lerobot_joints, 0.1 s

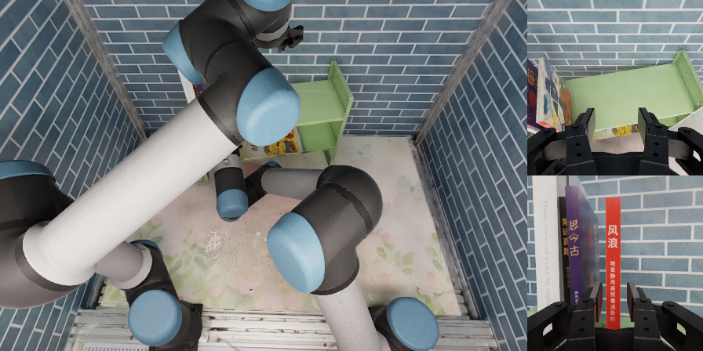R joints -137 -56 101 -237 -121 -7, 511 176 384, 97 19 17, 19 -98 1, 25. L joints -239 -97 72 -88 -56 -52, 478 39 612, 65 0 -76, 0 -100 0, 42. Camera -113 29 1000, 55 3 -83, 2 -100 -2
{"right_j1.pos": -137.1, "right_j2.pos": -56.0, "right_j3.pos": 101.1, "right_j4.pos": -236.8, "right_j5.pos": -121.3, "right_j6.pos": -6.6, "right_grip.pos": 30, "left_j1.pos": -239.2, "left_j2.pos": -97.5, "left_j3.pos": 72.2, "left_j4.pos": -88.5, "left_j5.pos": -56.0, "left_j6.pos": -51.8, "left_grip.pos": 50}

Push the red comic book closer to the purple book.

{"right_j1.pos": -136.4, "right_j2.pos": -57.9, "right_j3.pos": 103.2, "right_j4.pos": -236.8, "right_j5.pos": -121.9, "right_j6.pos": -6.9, "right_grip.pos": 31, "left_j1.pos": -239.2, "left_j2.pos": -97.5, "left_j3.pos": 72.2, "left_j4.pos": -88.5, "left_j5.pos": -56.0, "left_j6.pos": -51.8, "left_grip.pos": 50}
